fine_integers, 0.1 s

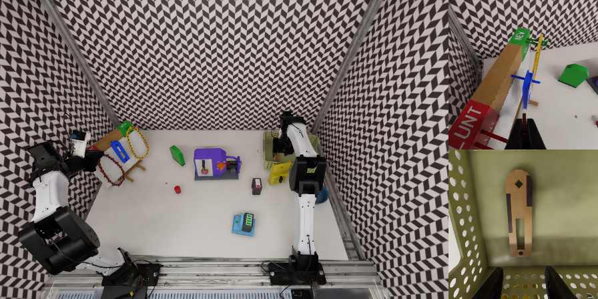R 510 -323 79, 14 -2 -99, -13 -99 0, 46. L 385 455 250, 84 -24 -49, -26 -97 4, 4. Camera -111 -40 878, 63 0 -78, -1 -100 0
50995,-32327,7893,31157,-1979,2139,4646,38473,45483,25034,25555,-3079,14953,417

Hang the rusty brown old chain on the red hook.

50984,-32299,7878,31173,-1978,2130,4559,38532,46738,24737,26049,-2977,15156,0
